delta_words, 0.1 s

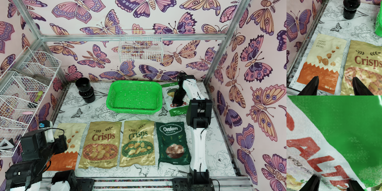R 221 835 597, -13 99 2, -31 -3 -95, 44. L -401 664 270, -19 70 69, 96 0 27, 55. Camera 895, 0 78 63, 100 0 0

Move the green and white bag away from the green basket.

R up 4 away 2 tipaway 1 close 1 L right 0 close 1
